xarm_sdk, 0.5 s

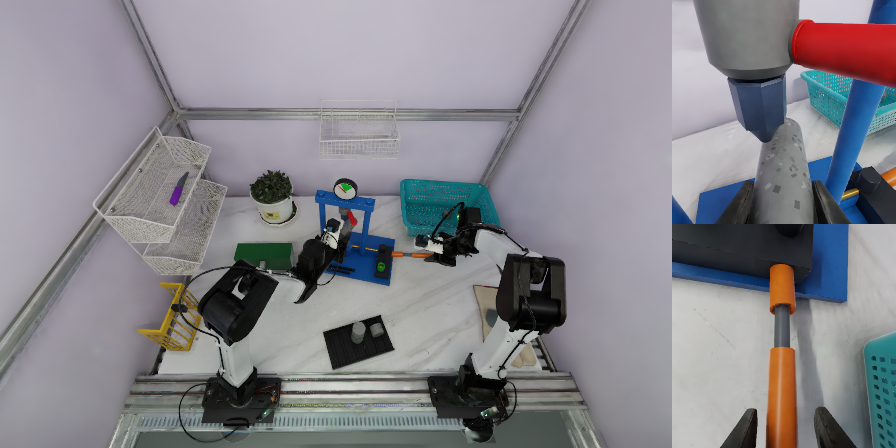R 395 -265 76, 31 45 -84, 95 -16 27, 39. L 423 27 160, 85 -52 -11, -52 -85 0, 36. Camera -117 57 869, 63 -1 -77, -1 -100 0
right.set_servo_cartesian([395.3, -264.9, 75.6, 162.3, -28.2, 89.2])
right.set_gripper_position(358)
left.set_servo_cartesian([423.4, 27.2, 159.9, -178.7, -83.6, -32.9])
left.set_gripper_position(331)

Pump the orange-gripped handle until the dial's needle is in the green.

right.set_servo_cartesian([394.6, -264.5, 67.8, 163.1, -27.8, 88.1])
right.set_gripper_position(359)
left.set_servo_cartesian([428.6, 35.8, 158.7, -178.7, -83.6, -31.9])
left.set_gripper_position(235)
